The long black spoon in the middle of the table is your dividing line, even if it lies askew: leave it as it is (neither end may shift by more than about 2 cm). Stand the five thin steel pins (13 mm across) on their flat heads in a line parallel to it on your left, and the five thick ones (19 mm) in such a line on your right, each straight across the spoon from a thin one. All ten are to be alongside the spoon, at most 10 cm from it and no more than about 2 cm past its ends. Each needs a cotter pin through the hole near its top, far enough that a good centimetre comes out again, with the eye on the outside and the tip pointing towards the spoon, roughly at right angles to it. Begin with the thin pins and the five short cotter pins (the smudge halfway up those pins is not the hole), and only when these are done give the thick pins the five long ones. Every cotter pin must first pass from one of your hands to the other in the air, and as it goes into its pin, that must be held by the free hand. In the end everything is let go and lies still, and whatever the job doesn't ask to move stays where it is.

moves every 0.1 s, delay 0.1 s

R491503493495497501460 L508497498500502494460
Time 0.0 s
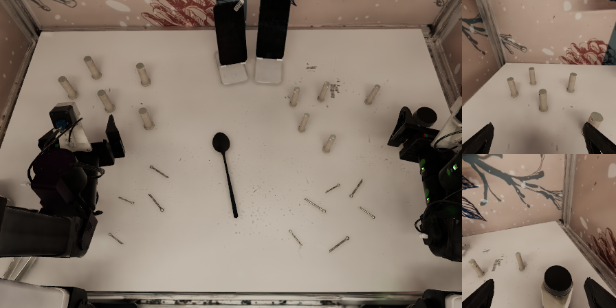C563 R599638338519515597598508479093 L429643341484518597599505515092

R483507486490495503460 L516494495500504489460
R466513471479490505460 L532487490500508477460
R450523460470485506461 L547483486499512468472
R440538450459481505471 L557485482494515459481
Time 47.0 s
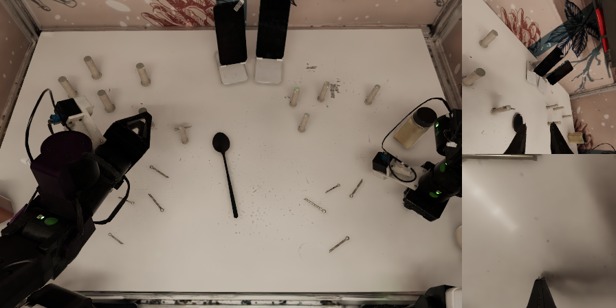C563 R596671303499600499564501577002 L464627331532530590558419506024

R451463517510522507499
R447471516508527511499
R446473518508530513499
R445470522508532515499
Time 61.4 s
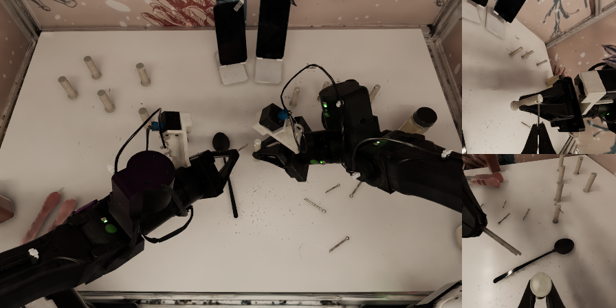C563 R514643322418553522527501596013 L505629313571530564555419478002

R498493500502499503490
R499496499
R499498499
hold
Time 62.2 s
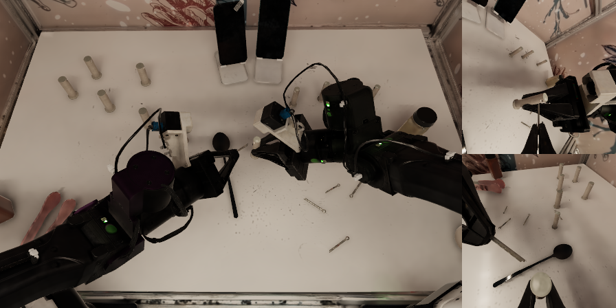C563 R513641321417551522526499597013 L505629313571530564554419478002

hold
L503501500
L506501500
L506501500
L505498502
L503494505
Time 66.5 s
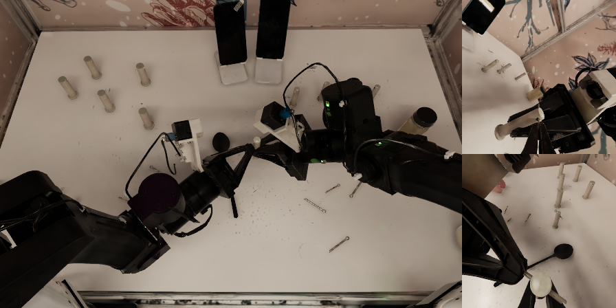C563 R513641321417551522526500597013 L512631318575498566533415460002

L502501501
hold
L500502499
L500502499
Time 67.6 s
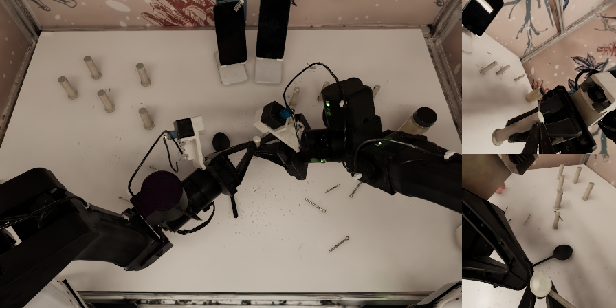C563 R513641322416550522525500597013 L513631319575497566533415459002

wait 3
L499501500499500501524
L499501500499500501524
L500501500499500501517
L500501499
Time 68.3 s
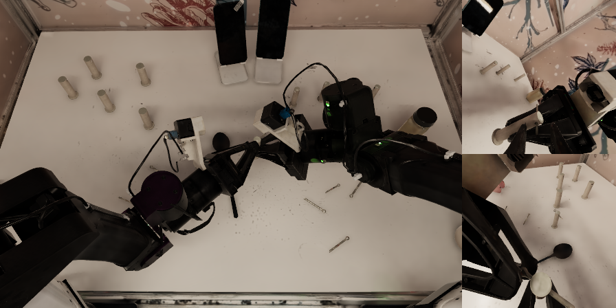C563 R514641322417551522526500597013 L513631319575498566534415459024

L499501500
hold
hold
L500498500
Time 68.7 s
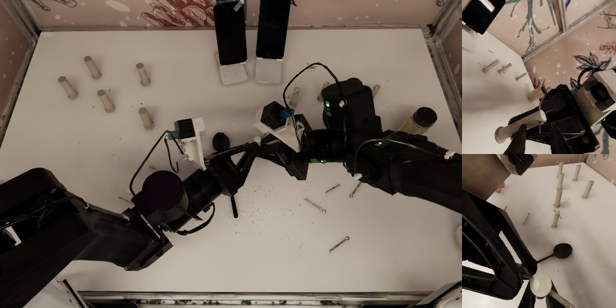C563 R514641322417551523526500597013 L513632319575499566535415460025

L497498497
L495500495
L483500489500499500500
L473501485499498501500
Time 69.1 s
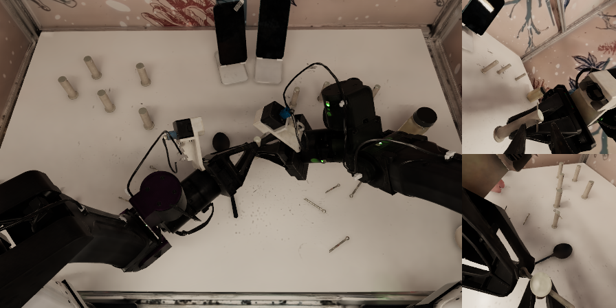C563 R514641322417551523526500597013 L512632318575499566534415460025

R496501501499501502490 L453498497496490504500
R493502502498502503490 L438493514492483507500
R486506504496505504490 L423495528487476510500
R479510505495507504490 L416507532481472514500
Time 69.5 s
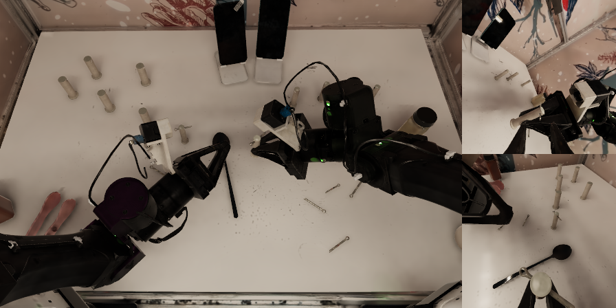C563 R513640322416550523527500596013 L496625318567499574539415463025

R469519508494511504490 L422525529475473515500
R464525511493515504490 L431531526472476514500
R460527516495519503490 L449531519475482511500
R458524520497522503490 L462526512479486508500
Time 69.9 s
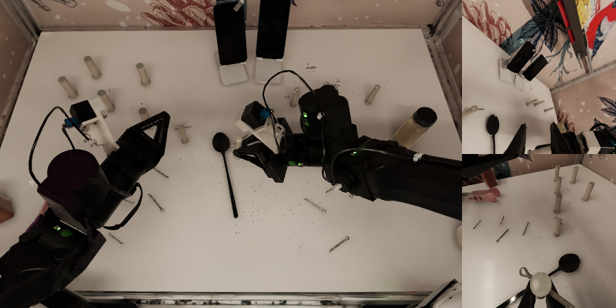C563 R503645322417549527534506594013 L471622328542514589553416488025

R457520524500525503490 L480520505486493505500
R456514528502527504490 L490513502491496503500
R459511529503527505490 L495505502496498501500
R463513529503526506490 L498499503
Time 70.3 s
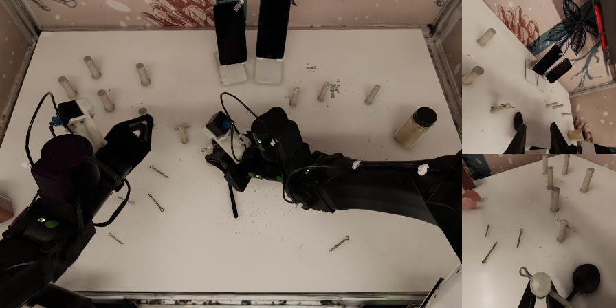C563 R489653325423551539550508586013 L464628330534530589559419505025

R471516526503523503490 L498495504
R477519523504521501490 L498494504
R484519518504517499490 L499494504
R489520515504514498490 L500497503
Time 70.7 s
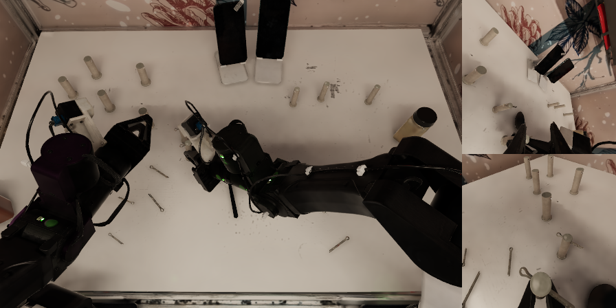C563 R479659330431550553564506576013 L464628330533530589559419505025

R494521512504510497490
R498521510503508496490
R499519507503506497490
R498518505503504498490
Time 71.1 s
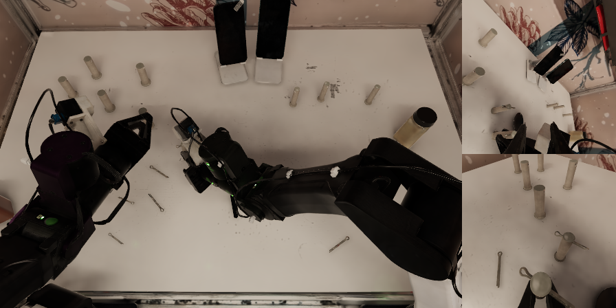C563 R477664332438551559570502571013 L464628330533530589559419505025

R497516504502503499490
R497514503502502500490
R497511503502502501490
R496508503503502501490
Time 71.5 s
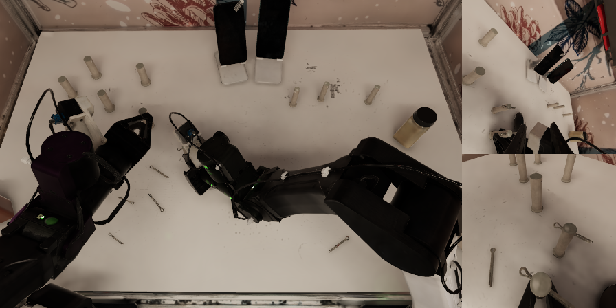C563 R477667332440553560571501570013 L464628330533531589559419506025

R497508503503502501490
R497508503
R498508502
R498508502
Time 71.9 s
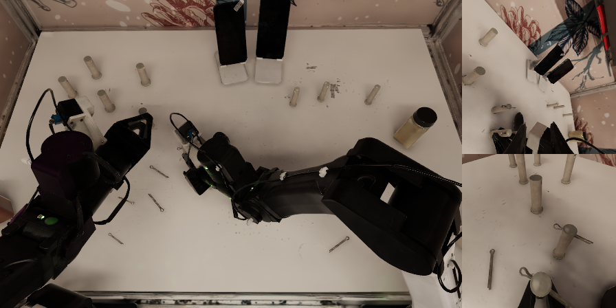C563 R477668333439551561571501570013 L464628330533531589559419506025

R498508502
R498507501
R498503501
hold
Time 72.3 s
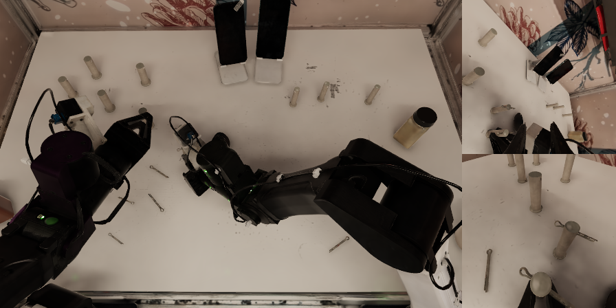C563 R477669333440550562572500569013 L464627331533530589559419505025

hold
hold
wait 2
R501501500499500500515
R501501500499500500515
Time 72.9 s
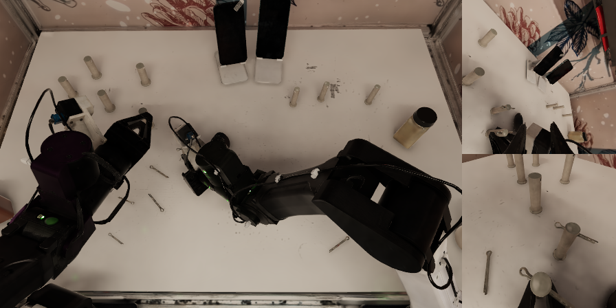C563 R477669333440550563572500569013 L464627331533530589559419505025

R501501500499500500513
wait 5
R504498496
R508496493
R516496486496501498500
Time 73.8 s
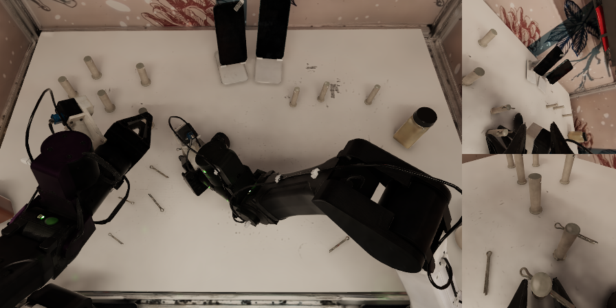C563 R477669333440550563572500569026 L464627331533530589559419505025

R523496480493503497500
R529481476492504499500
R531469474492505502500
R543470479485512503500
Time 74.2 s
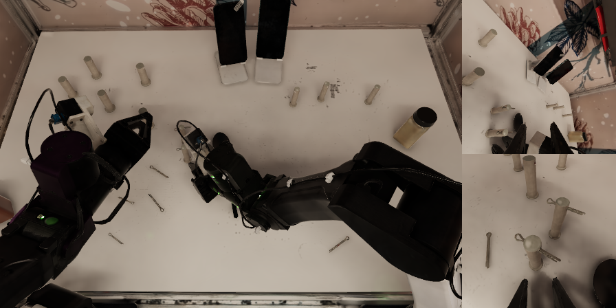C563 R483669328443555561574503567026 L464627331533530589559419505025

R553478485478519503500
R564492488470527501500
R574506487463532498500
R581515484459537497500
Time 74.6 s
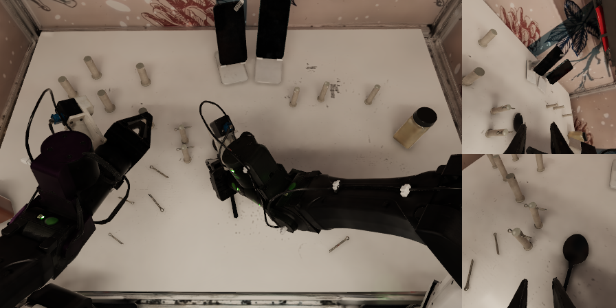C563 R495658324449562560583519552026 L464627331533530589559419505025

R582518478458540496500
R581515475459544497500
R578509475461546498500
R578504476464550498500
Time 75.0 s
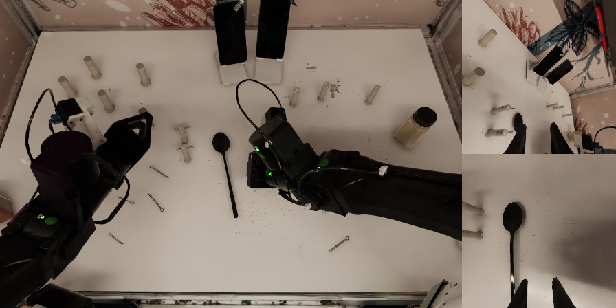C563 R518661322472583548595529505026 L464627331533530589559419505025

R578503474465552497500
R578502472466554496500
R577501469467556495500
R568505469471551494500
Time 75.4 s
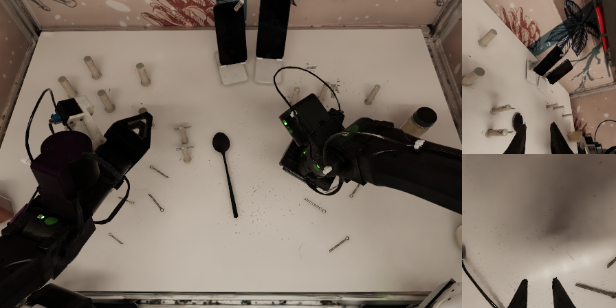C563 R540661321493595530582523448026 L464627331533530589559419505025

R560511469474546493500
R539520471479530494500
R523524474485517495500
R511516479490508497500
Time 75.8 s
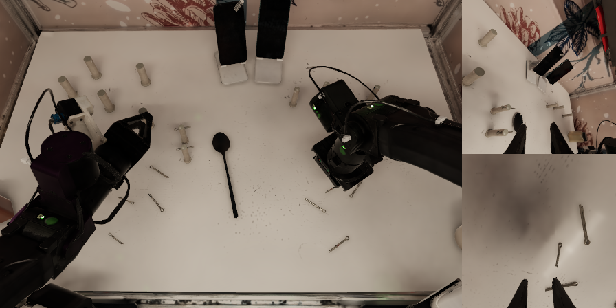C563 R555664318504599511552508415027 L464627331533530589559419505025

R508510481493503497500
R507506484494502497500
R507506484494501497500
R507506484494500497500
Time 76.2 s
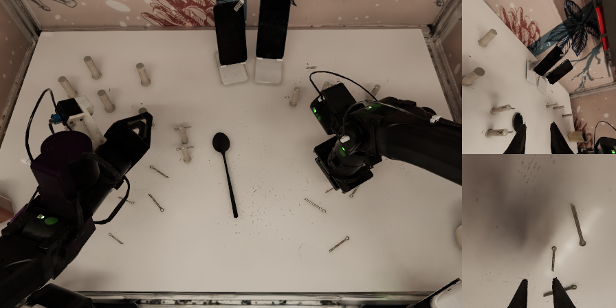C563 R556666317505599509548506412027 L464627331533530589559419505025

R507506484494500497500
R506504486495499497500
R505502490496499498500
R503501493497499498500
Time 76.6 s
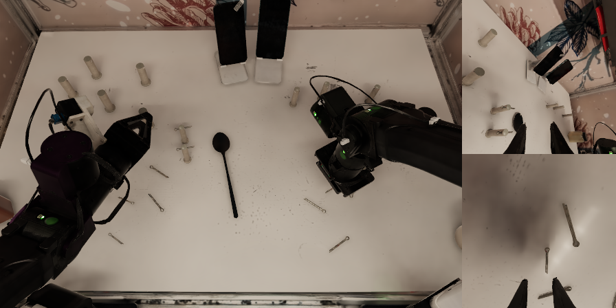C563 R557667315506600506547503412027 L464627331533530589559419505025

R502500495
R501500497
hold
hold
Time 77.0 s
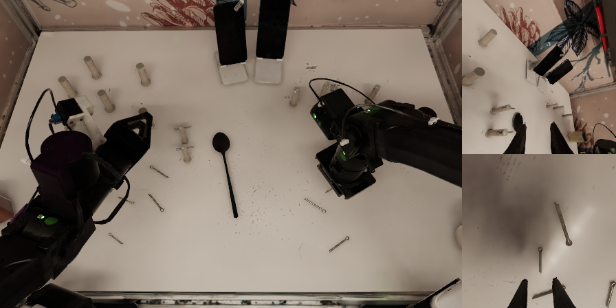C563 R557667313507600504548500412027 L464627331533530589559419505025

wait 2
R500508501
R500517501
R499520502
R498518504
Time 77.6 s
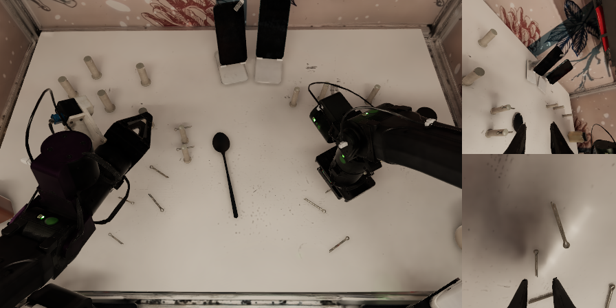C563 R558670312508600502548498412027 L464627331533530589559419505025

R496513508503500502500
R496510509504500502500
R496507508504500502500
R497504507503500501500
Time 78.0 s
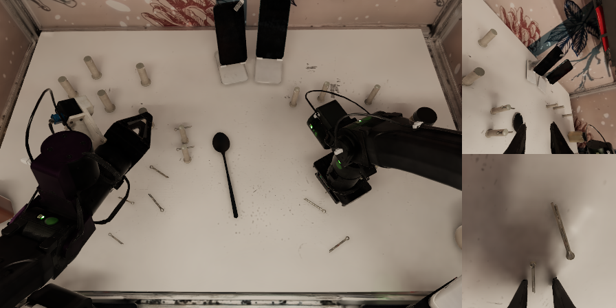C563 R558674311508600502548498412027 L464627331533530589559419505025

R498502505
R498502505
R498502505
R498502505
R498502505
R498502505
R498502505
R498502505
R498502505
R498502505
R498502505
R498502505502500501473
R498502505502500501473
